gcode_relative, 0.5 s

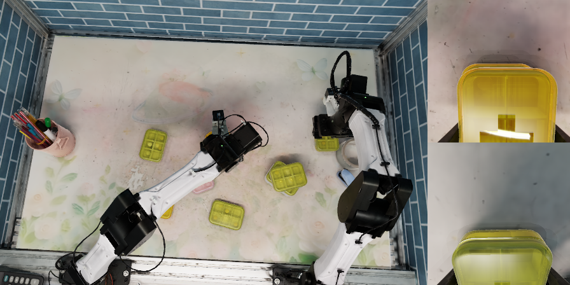R 442 -370 20, 0 -1 -100, 7 -100 1, 70. L 370 -38 39, 33 6 -94, 16 -99 -1, 70. Camera 174 -27 948, 23 1 -97, 5 -100 0

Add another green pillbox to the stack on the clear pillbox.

T1 G91 G1 X0.0 Y0.0 Z0.6 A0.0 B0.0 C0.0 S66.4
T2 G91 G1 X-0.1 Y0.4 Z-1.0 A0.1 B0.3 C-0.2 S89.0
